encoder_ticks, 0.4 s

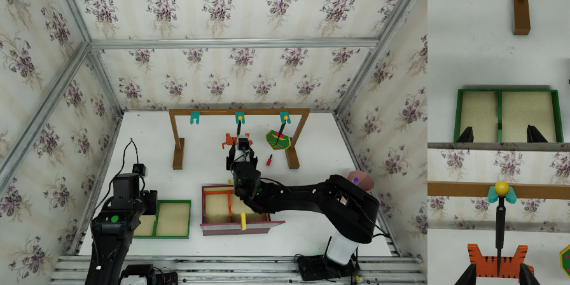R joints 52 103 52 48 58 2, 385 -49 224, 99 -11 -1, -11 -99 2, 39. L joints -5 49 46 -49 1 0, 239 282 179, 63 -6 -78, -10 -99 0, 46. Camera -109 95 891, 61 -6 -79, -10 -99 0
2634,3216,2636,2589,2704,2068,39,1996,2603,2570,1489,2056,2053,46

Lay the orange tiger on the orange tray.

2561,3302,2697,2673,2638,2029,38,1996,2603,2570,1489,2056,2053,46
